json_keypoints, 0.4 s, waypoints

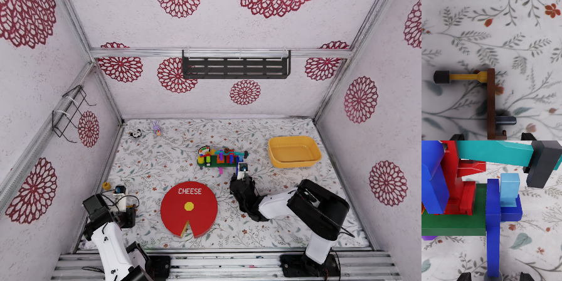R 346 -75 60, 92 2 -40, 2 -100 0, 36. L 173 382 61, 50 0 -86, 4 -100 3, 42. Camera -129 61 885, 64 -1 -77, -1 -100 0
{"right": {"points": [236.0, -77.5, 107.7, 345.5, -47.3, 59.9, 346.5, -103.7, 59.7]}, "left": {"points": [112.6, 382.6, 164.6, 174.3, 351.4, 61.7, 171.7, 413.4, 60.1]}}

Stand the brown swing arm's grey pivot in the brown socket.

{"right": {"points": [236.2, -77.3, 108.1, 345.7, -46.8, 60.3, 346.6, -103.7, 60.1]}, "left": {"points": [134.7, 383.6, 125.5, 196.3, 353.3, 22.2, 193.3, 416.0, 21.1]}}
